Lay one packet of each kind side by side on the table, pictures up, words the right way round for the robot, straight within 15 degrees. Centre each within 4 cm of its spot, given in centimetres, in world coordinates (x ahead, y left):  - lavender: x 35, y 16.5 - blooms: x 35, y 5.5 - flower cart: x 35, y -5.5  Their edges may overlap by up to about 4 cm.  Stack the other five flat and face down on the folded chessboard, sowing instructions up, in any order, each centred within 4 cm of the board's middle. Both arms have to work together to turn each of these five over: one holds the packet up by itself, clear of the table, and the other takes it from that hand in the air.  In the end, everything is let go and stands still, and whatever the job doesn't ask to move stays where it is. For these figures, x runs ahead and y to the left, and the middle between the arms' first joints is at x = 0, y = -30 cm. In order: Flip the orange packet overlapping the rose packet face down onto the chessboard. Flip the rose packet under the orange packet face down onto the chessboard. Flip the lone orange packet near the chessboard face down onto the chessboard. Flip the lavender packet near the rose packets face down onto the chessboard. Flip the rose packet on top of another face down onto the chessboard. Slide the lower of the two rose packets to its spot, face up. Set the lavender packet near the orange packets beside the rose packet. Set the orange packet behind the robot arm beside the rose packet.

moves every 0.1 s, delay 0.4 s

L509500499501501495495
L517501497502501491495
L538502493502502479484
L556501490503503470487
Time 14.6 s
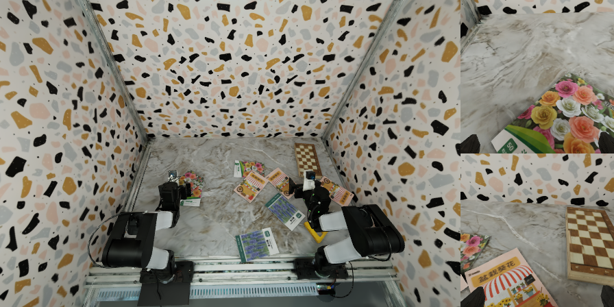C550 R584695380493522597600495508095 L433703377483544588599505516094

L575499487502503458477
L585498485500502449483
L589498485495501443482
L590499485490500441490
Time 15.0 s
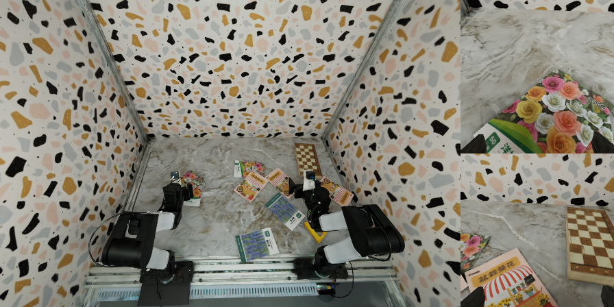C550 R584695380493522597600495508095 L443705375493546589599492512078

L590501486484500441493
L595495489481500441500
L589489493479499446500
L581489493478500451500
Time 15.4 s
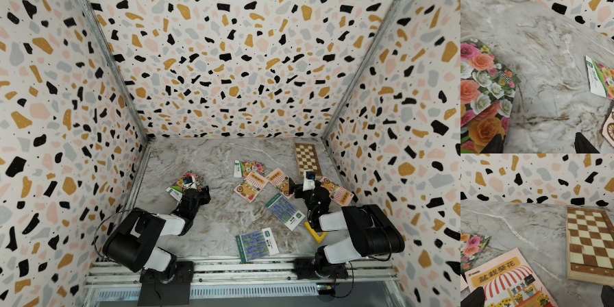C550 R584695380493522597600495508095 L472708369522546586584447507053

L560491495481499462500
L543495495484500472500
L525495498489499482500
L514495500494499489500
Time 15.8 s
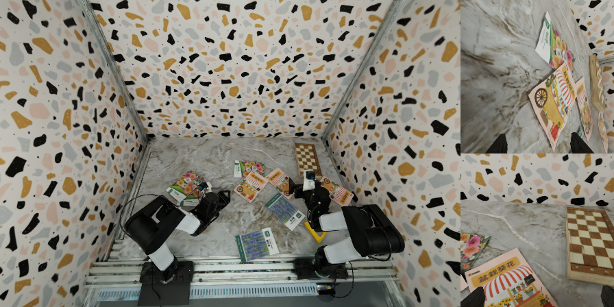C550 R584695380493522597600495508095 L503709365550544575545413522051

L509495501498500494500
L507497501499501496500
L507497501
L506497501
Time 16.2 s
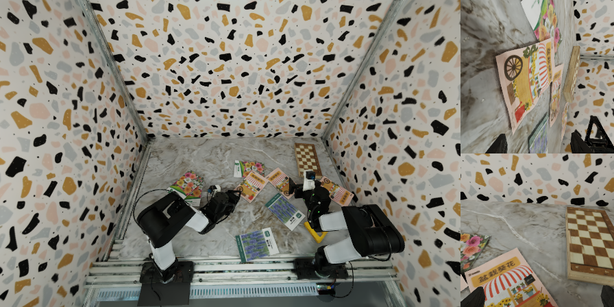C550 R584695380493522597600495508095 L510708364556543571529410532051

L505497502
L504497501
L502499500
hold
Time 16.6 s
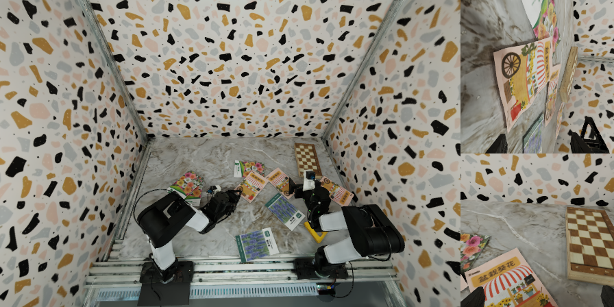C550 R584695380493522597600495508095 L511708364557542570527409533051

hold
hold
L497508501500502501500
L495515501500504501500
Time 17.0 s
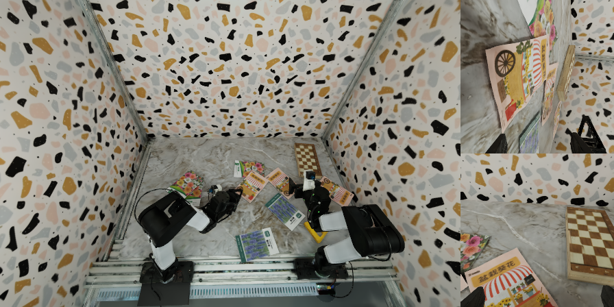C550 R584695380493522597600495508095 L512707364558541570526409532051

L492521501500505501500
L490522501501506501500
L493520501502505501500
L498518501502504501500
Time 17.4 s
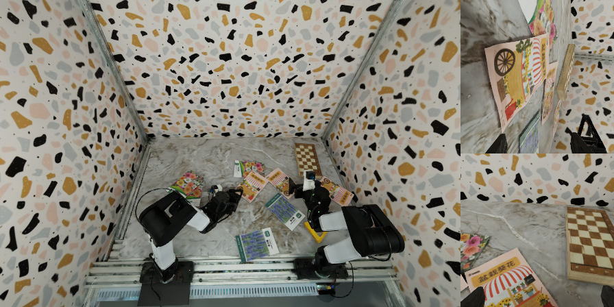C550 R584695380493522597600495508095 L513709364559541569526409532051

L500511501503503500500
L499506501503502500500
L499504503
L499507504
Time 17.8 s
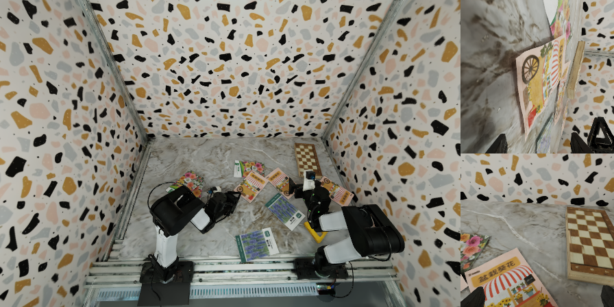C550 R584695380493522597600495508095 L511718365562543566528410533051

L498507503
L497507502
L495507500499500503500
L495507500499500503500
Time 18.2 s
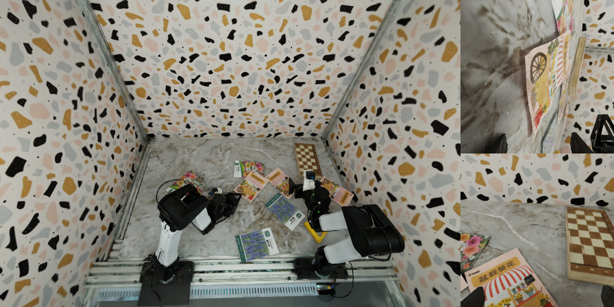C550 R584695380493522597600495508095 L512718366564540566526408530050

L495507500499500503500
L495507500499500503500
L495507500499499503500
L495507500499499503500
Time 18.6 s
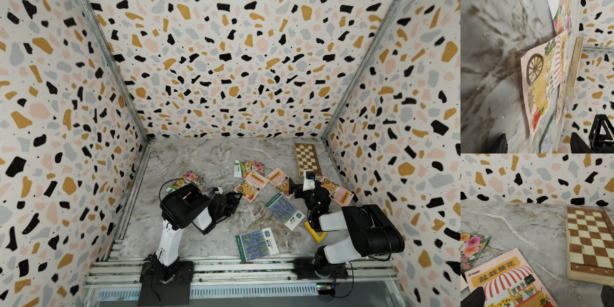C550 R584695380493522597600495508095 L513718366564539566526408529050

L496507499499499503500
L496507499498499503500
L496507499498499502500
L496507499498499502500
L496507499498499502500
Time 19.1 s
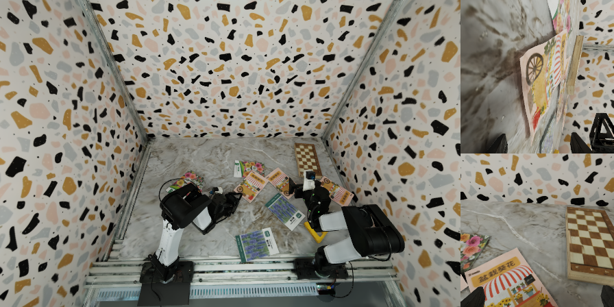C550 R584695380493522597600495508095 L513718366565539566527408528050

L496506499
L497506499
L497506499
L497506499
L497506499
L497506499
L497505499
L498504499
L498504499
L498504499
L498504499
L498504499
L498504499
L498504499
L498504499
L498504499
L498504499
L498507499
L498510499
L498510499
L498510498
L498510497497500502500
L498510497497500502500
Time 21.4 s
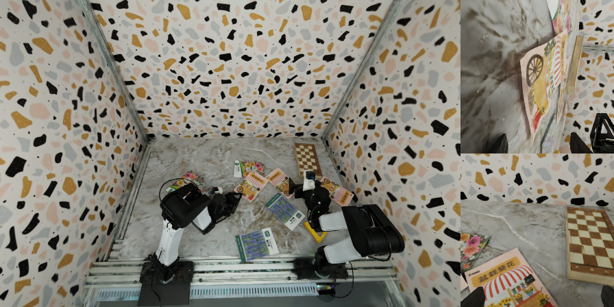C550 R584695380493522597600495508095 L512718366564538566526408527049

L498510497497500503500
L498510497497500503500
L498510497496500503500
L499510497496500503500
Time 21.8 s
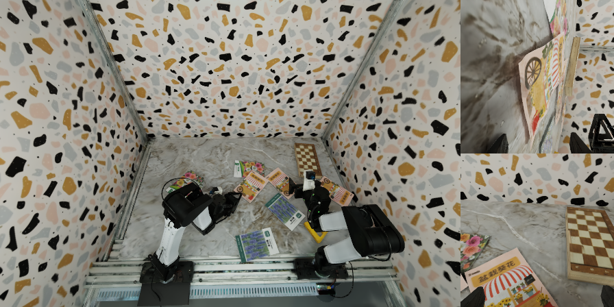C550 R584695380493522597600495508095 L512718367564537567526407526049

L499510497497500503500
L498510497497500503500
L498510497496500503500
L498510497496500503500
L498510497497500503500
L498507497497500503500
L498504497496500503500
L501507500496500503500
L504510502496500503500
L510510508497501502500
L515510512497501502500
L518509512497502502500
L518508510496502503500
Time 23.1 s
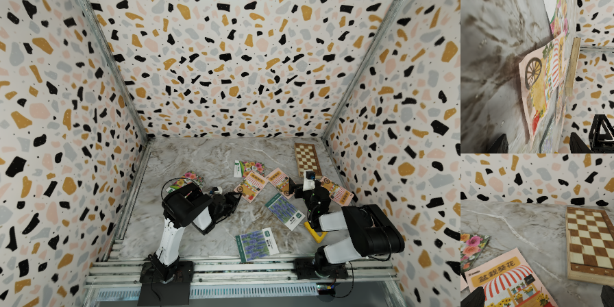C550 R584695380493522597600495508095 L512718367564537567526407527049

L514508504496503503500
L511508499496503503500
L509504495496504502477
L508501494497504502477
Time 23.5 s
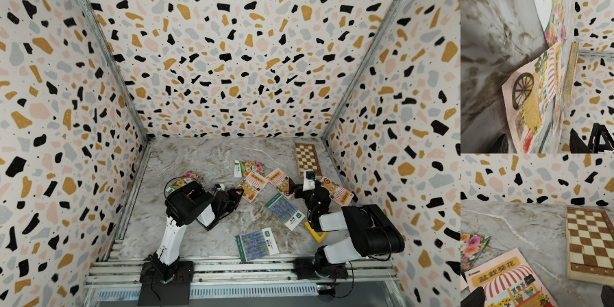C550 R584695380493522597600495508095 L516718373562537569525407527049

L509495494498504500469
L510487496500504498481
L512482497502504497485
L512480498503504496495
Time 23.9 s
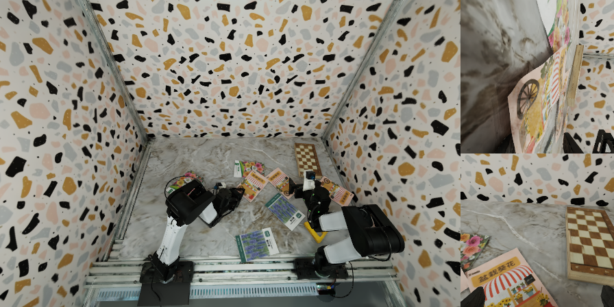C550 R584695380493522597600495508095 L516721374560542568528409531026

R497498499500497505500 L507475497504504495500
R493495498500494510500 L500471496504504495500
R485489496498487523491 L491457494504506495500
R476483493496481533491 L486445495504507494498
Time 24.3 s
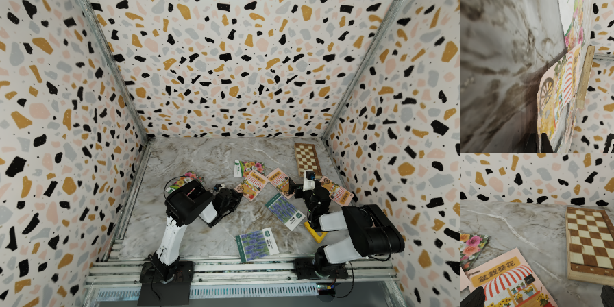C550 R584695380493522597600495508095 L515723373559546567531411534003

R466478491490473545487 L490429498506514492498
R456475489484466553491 L500413500510522489499
R451473488476462557491 L512404503513534485499
R448472484470459557495 L519401503514544483499
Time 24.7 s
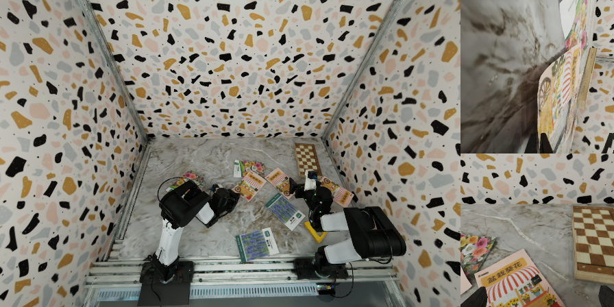C550 R582692379480521596597516517085 L506720371556552565534414539003

R447472480461458553500 L524401502514551481499
R449474478455457550500 L524401497515555480499
R456479477453460541500 L523407489515553480499
R462484476452463534500 L521418485514549481499
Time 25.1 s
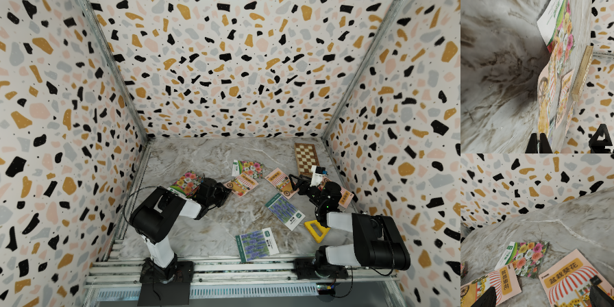C550 R573685378447517583572560534074 L500707374567551555536414536002

R472487478461471524500 L518437481511539484499
R478490482469477517500 L514448481511530486499
R485495485479485511500 L512455483512521487499
R490497489487490507500 L511457490514515488499
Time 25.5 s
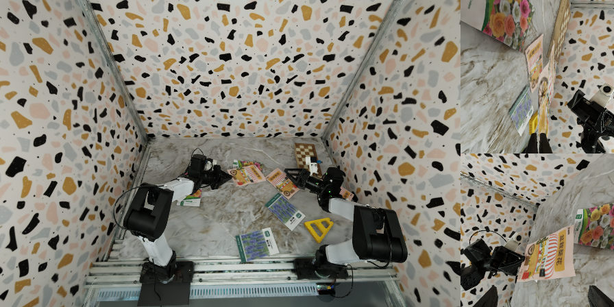C550 R560676375413513548525595518074 L503687378589540521536409519002

R494498492492494504500 L511457496515511488499
R496497495496495503500 L511457501517509488499
R496496497498496502500 L511456504517508488499
R496496498499496501500 L511456505518508488499
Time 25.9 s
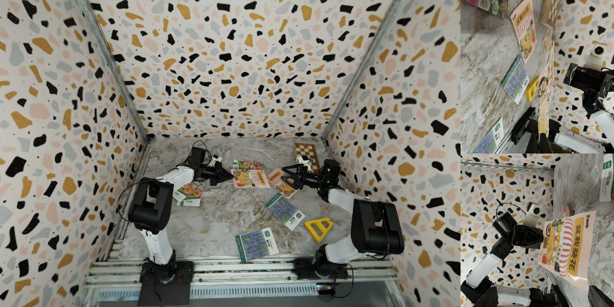C550 R557675372407512534513599501074 L504686373592538506536409519002

R497496499 L510459505517507489499
R498497500 L508467503514505491499
L506476502511503493499
L504481502509502495499
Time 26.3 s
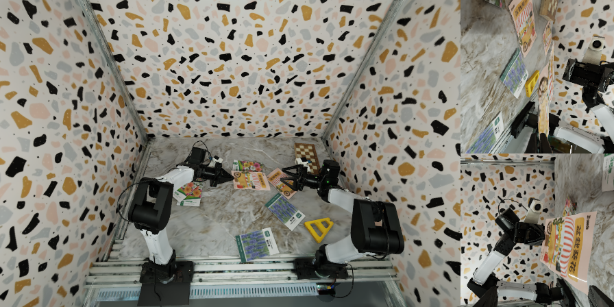C550 R556675371406511531512599499074 L504684373593536504534408516002

L503487502507501497499
L502493501503500499499
L501498501
hold
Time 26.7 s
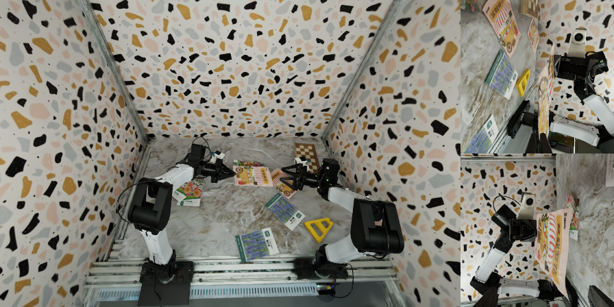C550 R556674371405511529511599498074 L506677374596529503528404506002

hold
hold
R499505501500500502500
R498509502500499505500
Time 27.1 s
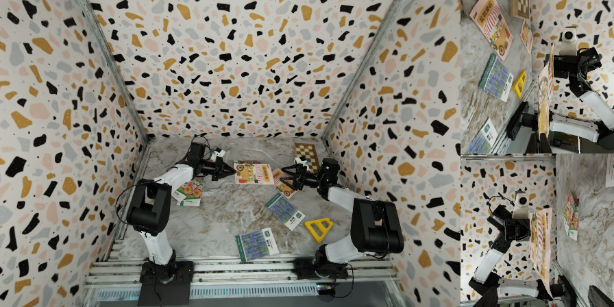C550 R556674371405511529511599499074 L506675374596527504527404503002

R491512503499498506500
R485511502499498506500
R475503504501498504487
R471497507503500502487
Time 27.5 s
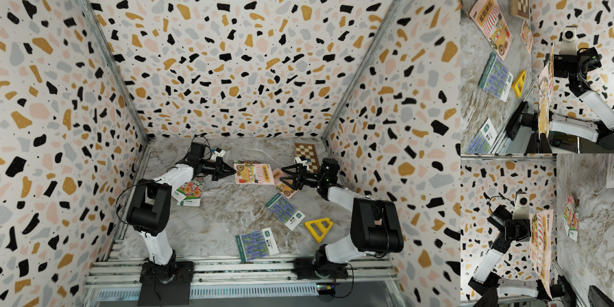C550 R556675372405510529510599500074 L506675374596527504527404503002

R473497508502503501473
R479498511501505500479
R490498512500506500468
R497498511500506500478
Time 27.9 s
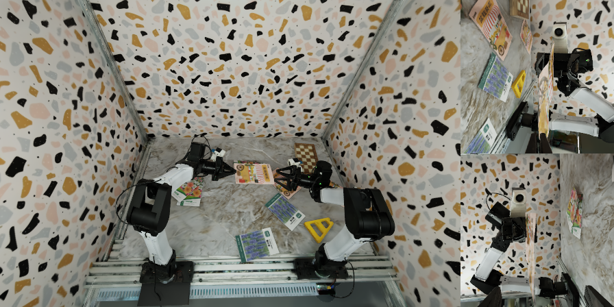C550 R546679372403506522506600499057 L506675375596527504527404503002

R502498510500506501470
R502499508500505501481
R501499506500504501495
R501499506500504500500
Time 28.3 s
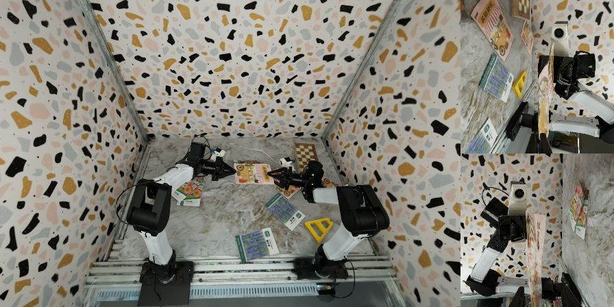C550 R542678373403506522506600499020 L506675375596528504528404504002

R501500505500504500500 L500500499500500500519
R501501505500504500496 L500501499500501500519
R502501504500504500496 L498500499500501500534
L495499499500501500521
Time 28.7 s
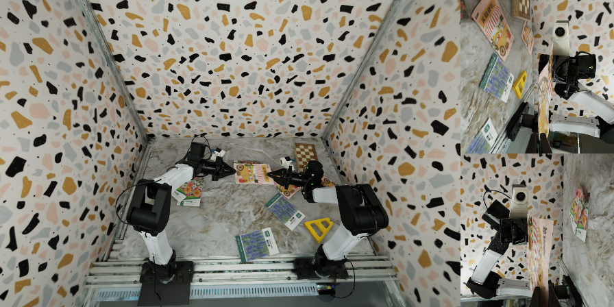C550 R542678374403505523505600499006 L506675375596528504528404503004

R506500497502500499496 L490499500501500500515
R511499495504499498496 L485499501501500499505
R522498498514502494496 L482507510501499500507
R531496501524504491496 L480515518501499501505
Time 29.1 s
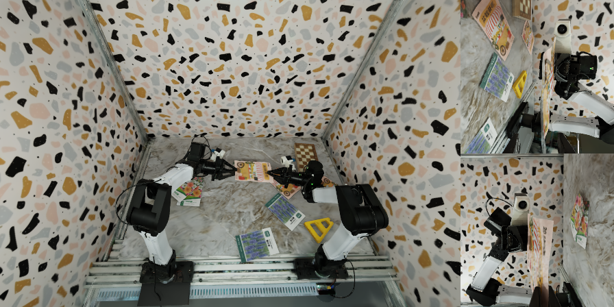C550 R542677376404505528506600500006 L506675374596529504528404504041

R537495505539506483496 L485534531501498503500
R538497508549507477496 L491555541499497505500
R538499511556508470496 L497575548496495506500
R538500516560509466496 L500581555498493508500
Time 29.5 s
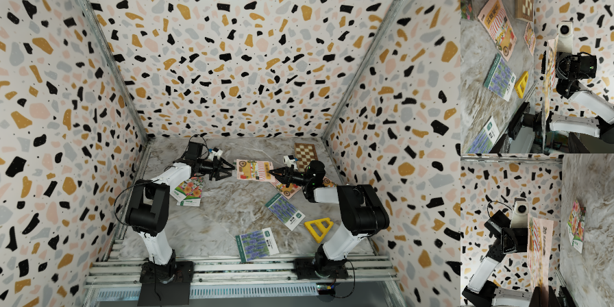C550 R547677378406506533510599508006 L502674377595529507529404503049

R539500519562510461496 L500573556501492508500
R540498522562510457496 L500564554503492507500
R541497524560510453496 L499548542502493505500
R542497525558510450496 L498538532501494504500
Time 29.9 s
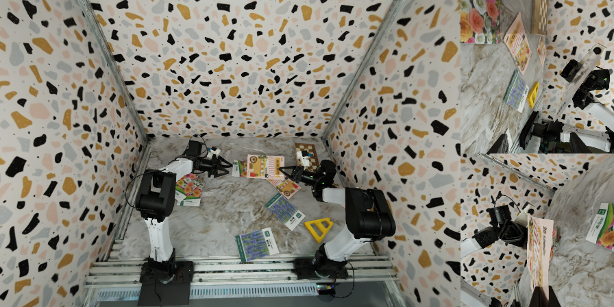C550 R561678383413509549538574555006 L501695392593536509535407508049

R543499525555509447496 L497527518500496503500
R543502525552509445496 L496520511500497502500
R544504526548509442496 L496517505
R544506525545509440496 L496517504
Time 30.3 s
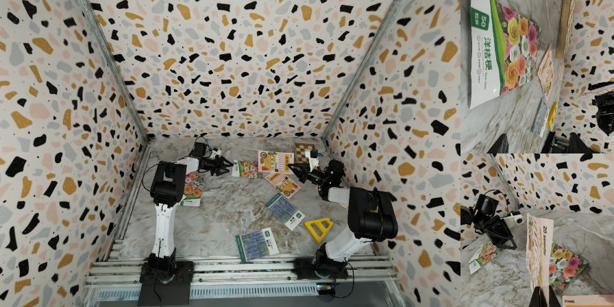C550 R573678391425511565566511575006 L501707404591540515539408508049

R545506526541508437496 L496518503
R545506526538508436496 L496518503
R548512528530510440496 L497516502
R551518528523512445496 L497511501
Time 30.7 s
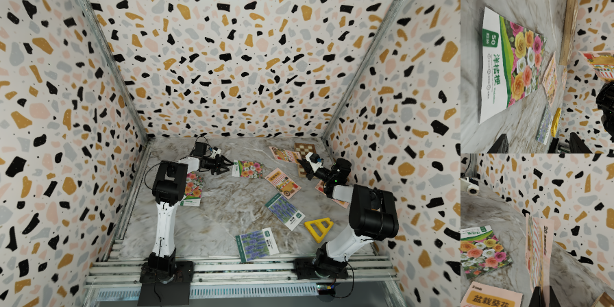C550 R586679399439513578559442556006 L501707405590540516540408507049

R552524528514515458496 L498504501
R551524527509516468496
R541519521505514479496
R533513516503511487496
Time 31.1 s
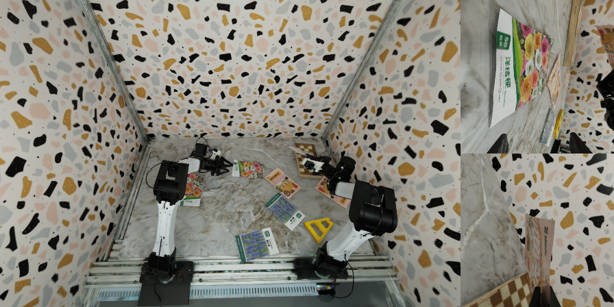C550 R598683406454517587524408531006 L501711405590541516540409509049

R521503510503507493496
R513497506503504496496
R508495503502501497496
R505495502
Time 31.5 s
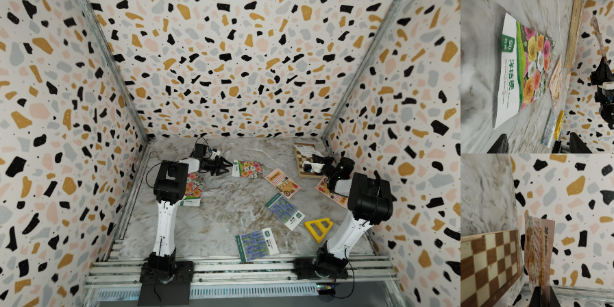C550 R610692413473523593504403525006 L500711406590541517540409509049

R504496501
R504497501
R503498500
hold
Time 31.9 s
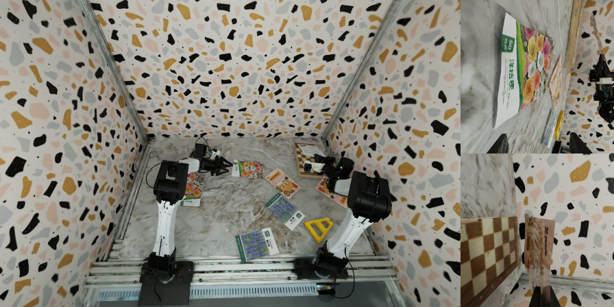C550 R612692415477522595502403523006 L500711406590541517540409509049

R498501500
R497501499
R497502499
R498502499
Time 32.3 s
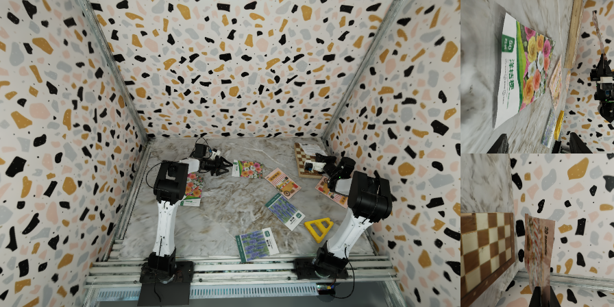C550 R614691415478521595501402522006 L500711406590541517540409509049

R499501500
R499501500
hold
hold
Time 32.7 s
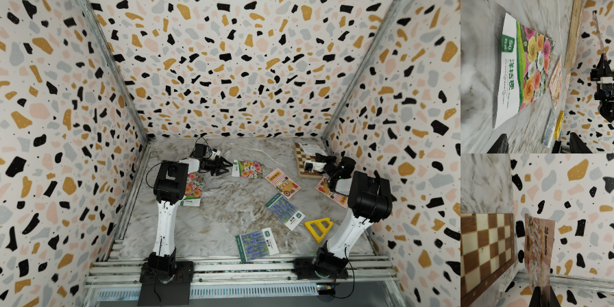C550 R613691415476521595501402522006 L500711406590541517540409509049

hold
R500510501 L499505503500502500500
R499520502 L498509506
R499531502 L497513510500504500500
R500533500499501500496 L496511512501505499500
R500530499496501500496 L500510509502504499500
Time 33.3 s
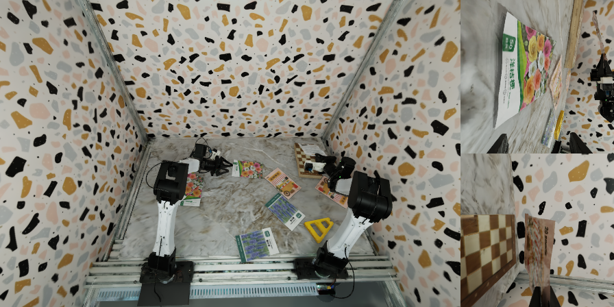C550 R613692415476522595501403523006 L500712406590541517540409509049

R500527498492501500496 L503510504502504498500
R500525497487501500496 L506510500502503498500
R500527496483501501496 L507512501502503498500
R500522496483501501496 L509514502
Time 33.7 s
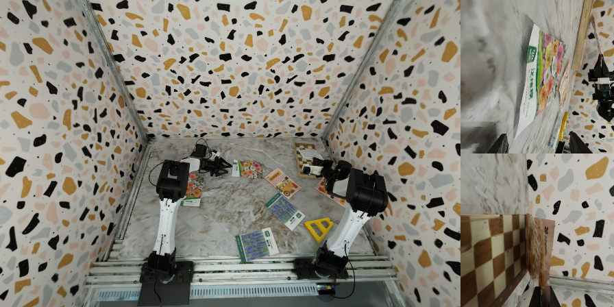C550 R614703415476525594502404527006 L499718409589543515542410511049

R499517493484501501496 L512516502
R499507496485502501518 L519517501
R499496499486502501518 L525518501
R502490492488501500528 L528517500498499503500
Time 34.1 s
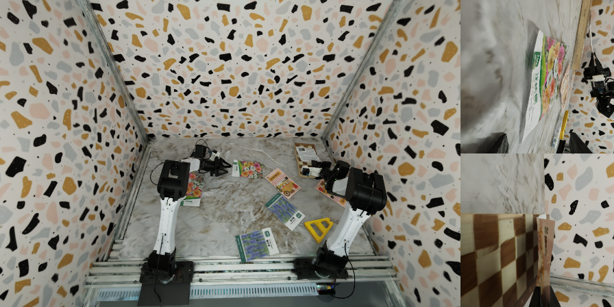C550 R614708415475535590503407537006 L500718410591539513539408508049

R504487482490501499515 L528515500497499504500
R507485466493501499521 L521514500497498504500
R509483456495501500514 L513513501496498504500
R506482460497500500508 L507510500497498503478
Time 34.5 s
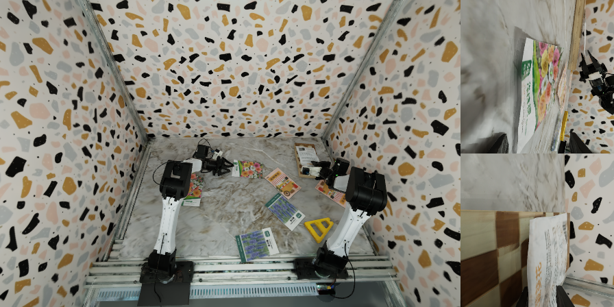C550 R614710415475547585504413549029 L505718411592537513537407504049

R498481473 L504507500497499503478
R479476480501492500505 L504503500498499502469
R463472479503488501505 L504496500499500501479
R440468476508480501512 L504494501500500501484
